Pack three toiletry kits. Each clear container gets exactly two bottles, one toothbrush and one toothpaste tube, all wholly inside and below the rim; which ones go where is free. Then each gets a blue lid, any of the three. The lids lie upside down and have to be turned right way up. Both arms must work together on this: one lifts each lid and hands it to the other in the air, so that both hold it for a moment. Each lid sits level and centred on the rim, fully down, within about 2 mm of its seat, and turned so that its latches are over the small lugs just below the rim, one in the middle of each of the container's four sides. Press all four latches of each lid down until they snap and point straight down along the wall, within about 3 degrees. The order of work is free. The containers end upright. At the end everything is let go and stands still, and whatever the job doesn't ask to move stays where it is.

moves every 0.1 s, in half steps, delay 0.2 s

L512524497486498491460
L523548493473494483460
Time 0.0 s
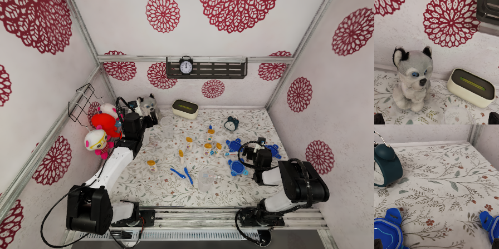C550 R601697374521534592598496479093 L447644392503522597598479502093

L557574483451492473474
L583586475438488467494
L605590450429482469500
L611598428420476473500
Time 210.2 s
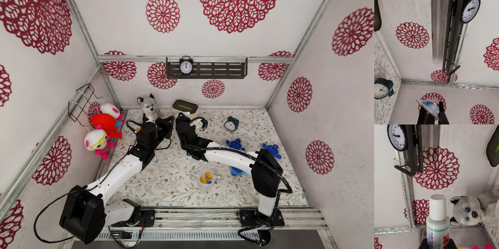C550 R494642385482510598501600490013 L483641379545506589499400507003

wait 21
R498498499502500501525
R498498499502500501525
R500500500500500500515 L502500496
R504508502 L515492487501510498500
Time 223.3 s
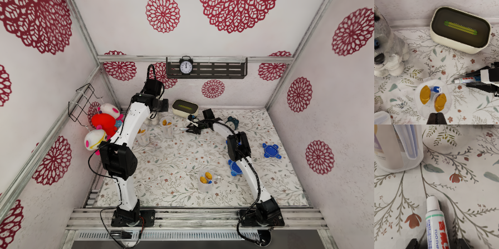C550 R502717420414550511513501599030 L467651409514576564599491489000

R503500504501502498492
R503498504502502496492
R503498504501502498492
R501500503501502498492
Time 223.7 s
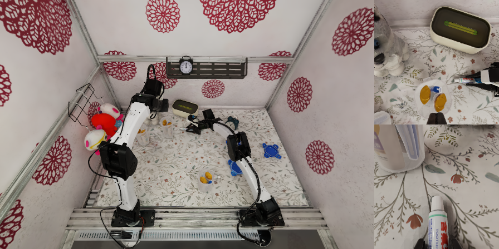C550 R501717420413549510513501599019 L467651409514576564599491489000

R503500504499502497495
R502500501501502498495
R502498501501502498506
R502500501
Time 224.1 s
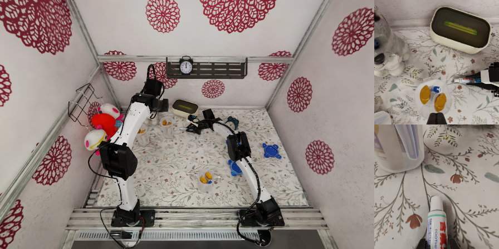C550 R501717420414549511513501599017 L467651409514576564599491489000

hold
hold
hold
R501494498498500499500 L511498490495494482540
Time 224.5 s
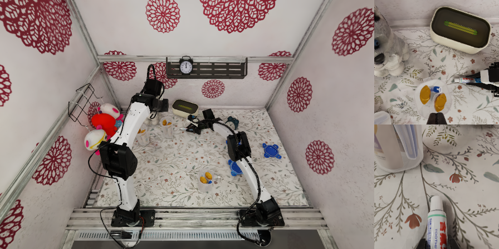C550 R501717420414550511513501599017 L467651409514576564599491489000

R502488496496500498500 L520494481490488464540
R502472492 L532476455479478433528
R501456489495500497500 L538452434473470408506
R499442479 L535418406462462387500
R493430472496496503500 L534388386455456375500
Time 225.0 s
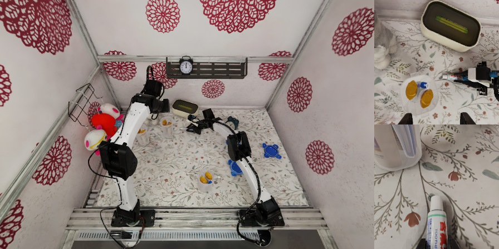C550 R502717420416552512515501599017 L471652407524577560596474496043

R488420459499494506500 L533396378448458380500
R481410451502492510500 L532424376437464389500
R474398433505490513500 L525474395435474412500
R468384427512490517500 L518510414435480432500
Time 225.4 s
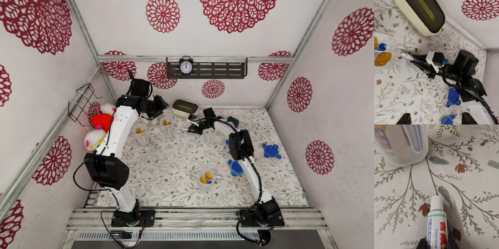C550 R505714416419558510518507598017 L473640392552566554566429523045

R461356424527492524500 L511522439450486456500
R455332426539494529500 L506518454466492473500
R447298435556496542500 L501500470484496486500
R439272447571496551500 L498486477495498491500
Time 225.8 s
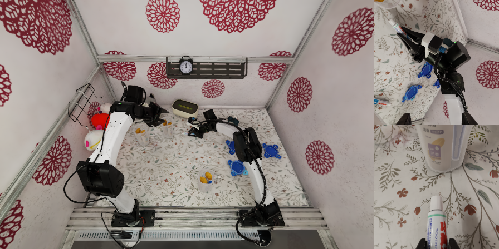C550 R504705401419558508516508598017 L475643382566562542539424552045

R440262459578498561500 L497480483
R445260463578498563500 L499480484
R456290466568496558500 L498482486
R467318467558494551500 L498484486
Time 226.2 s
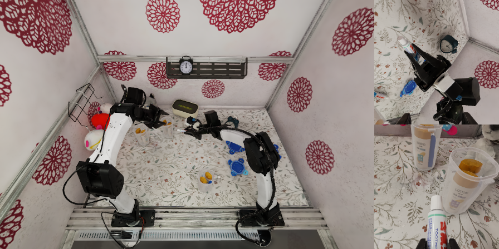C550 R499684390412544520517488598017 L475645380567562540536425555045

R478368472539492538500 L498484486
R483410474527492526500 L499486488
R488436479518492517500 L500490491
R489446481516492514500 L500498496
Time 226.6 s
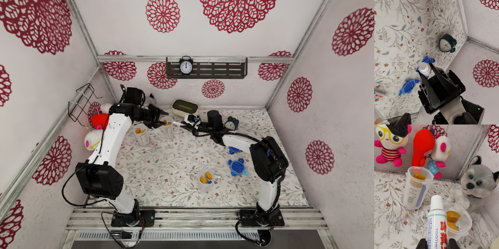C550 R494662386406518529523468592017 L474643379568561541535424555045

R490448484514490513500
R490446484514490513500
R490448484514490513500
R492448485512490512500
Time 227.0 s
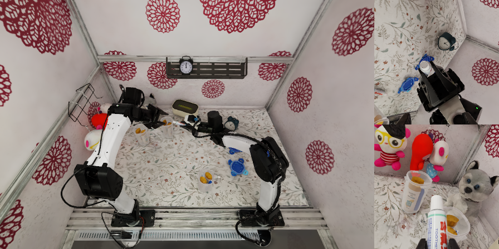C550 R494661385406516530524467591017 L474642378568561541534424555045

R492454483511490510500
R493462486509492509500
R493476490506494505500
R495490497
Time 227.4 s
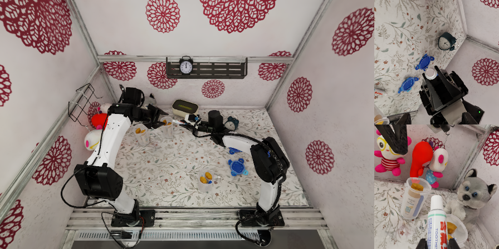C550 R493657384405512529523464591017 L474642378568561540534424555045

R499498502
R500500504
R500500504
R500502504
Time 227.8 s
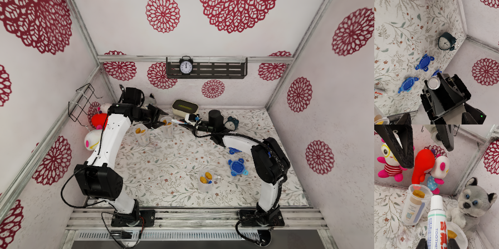C550 R492655383404509526521463590017 L474642378568561540534424555045

R500504504
R500506504
R501506503
R501508503
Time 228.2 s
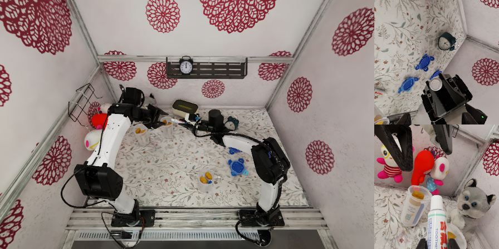C550 R492654383404508526521462590017 L474642378568561540534424555045

R501510503
R501508503
R501508503
R501508503
R501506503
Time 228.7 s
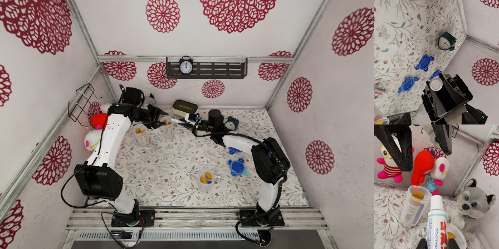C550 R492654383404509526521462590017 L474642378568561540534424555045

R501504503
R501504503
R500504500
R500504500
L506502505
L512502508502502496500
L519508516503504495500
L527516522502504492500
L534530527501506489500
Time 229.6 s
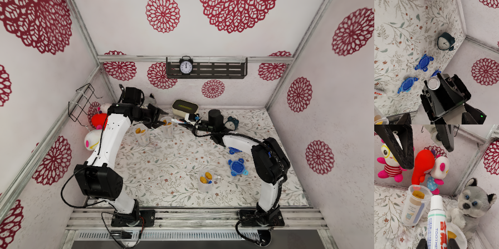C550 R492654383404509526521463590017 L474642379569560541534424555045

L541540526497508488500
L539546521494508489500
L538544518493508490500
L531536510494506493500
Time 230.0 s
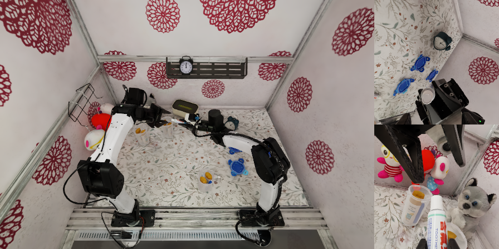C550 R492654383404509526521463590017 L478645383571557540532422554045

L525530503495506496500
L518524500495504496500
L514520498495504497500
L512518497495502497500
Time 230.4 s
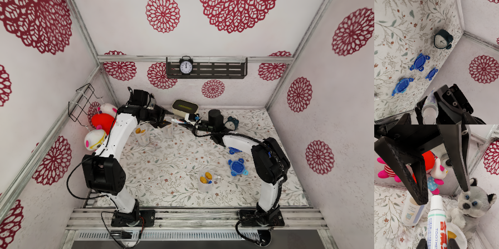C550 R492654383404509526521463590017 L481649385573556538532422554045

L512518497495502497500
L511516496
L511516494
L509516495
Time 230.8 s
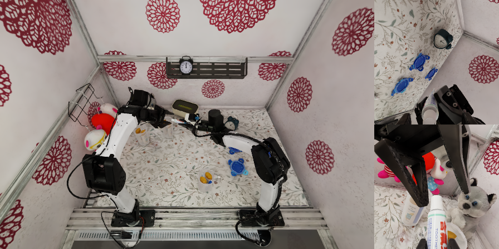C550 R492654383404509526521463590017 L481649385574556538531422555045

L507510499
L504504500
hold
hold
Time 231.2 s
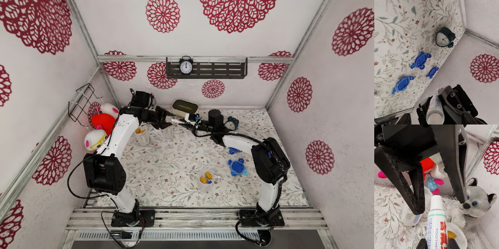C550 R492654383404509526521463590017 L482651384574556536531423556045

L498500499500500500495
L498500499500500500495
L498500499500500500492
L498500499502500501492
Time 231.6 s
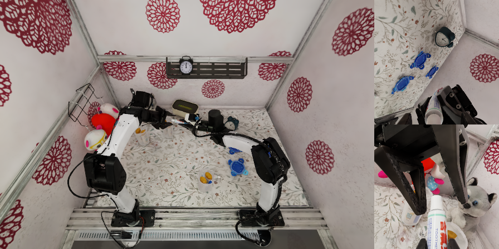C550 R492655383404509526521463590016 L482651384575556536531423556042

L498500499502500501492
L498500499502500501492
L500496500502500501492
L499496502502500501492
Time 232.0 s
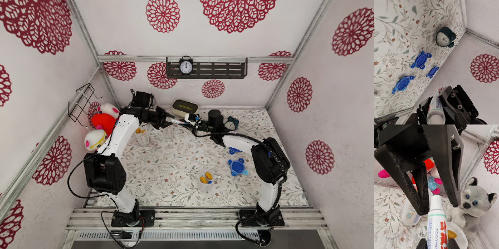C550 R492655383404509526521463590016 L482652384575556536531423556031

L500496500502500501492
L500496500502500501492
L498496499502500501492
L500496500502500501493
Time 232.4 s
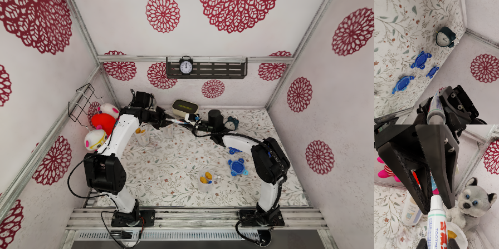C550 R492655383404509526521463590016 L482652384575556536531423556019

L500496500502500501494
L500496500502500501495
L498496499502500501495
L498496499502500501495
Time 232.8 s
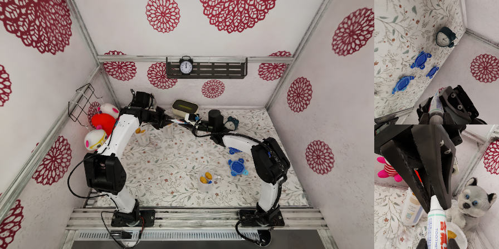C550 R492655383404509526521463590016 L482652384575556536531423556012

L500496500502500501506
hold
hold
hold
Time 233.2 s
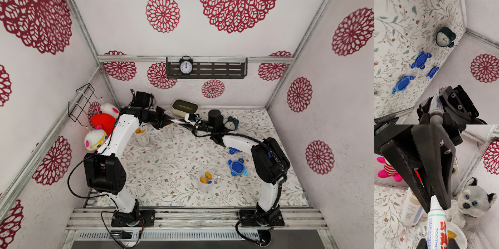C550 R492655383404509526521463590016 L482652384575556536531423556012

hold
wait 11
R500500500500500500525
R500500500500500500525
R500500500500500500515
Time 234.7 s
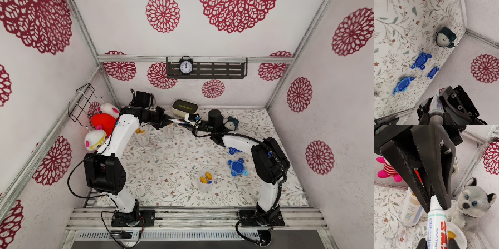C550 R492655383404509527521462590021 L482651384574556536531423556012

hold
R510502498498500499500 L500504500
R519504498 L500504500
R546508495485508495500 L498506499
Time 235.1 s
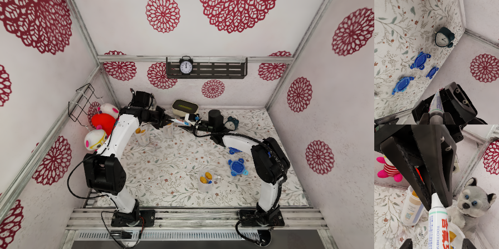C550 R492655383404509527521462590040 L482651384574556537531423555012

R571506496477516493500 L496508498498500504500
R615498490458536487500 L490508507503502512500
R646488487444554483500 L483510512509504522500
R675490467432572479500 L472508531519508544500
